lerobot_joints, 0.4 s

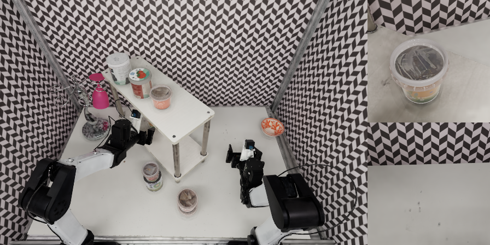R joints 4 91 14 68 5 2, 377 -297 127, 98 -4 -18, -4 -100 0, 90. L joints -20 98 54 20 -1 1, 468 137 158, 85 -30 -43, -33 -94 -1, 89. Camera -107 -48 883, 64 0 -77, 0 -100 -1
{"right_j1.pos": 3.6, "right_j2.pos": 91.0, "right_j3.pos": 14.1, "right_j4.pos": 67.5, "right_j5.pos": 5.4, "right_j6.pos": 1.5, "right_grip.pos": 100, "left_j1.pos": -19.8, "left_j2.pos": 98.0, "left_j3.pos": 54.2, "left_j4.pos": 19.7, "left_j5.pos": -0.6, "left_j6.pos": 0.7, "left_grip.pos": 99}

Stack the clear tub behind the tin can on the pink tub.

{"right_j1.pos": 3.6, "right_j2.pos": 91.0, "right_j3.pos": 14.1, "right_j4.pos": 67.5, "right_j5.pos": 5.4, "right_j6.pos": 1.5, "right_grip.pos": 100, "left_j1.pos": -19.2, "left_j2.pos": 98.9, "left_j3.pos": 54.3, "left_j4.pos": 20.5, "left_j5.pos": -0.5, "left_j6.pos": 0.7, "left_grip.pos": 100}
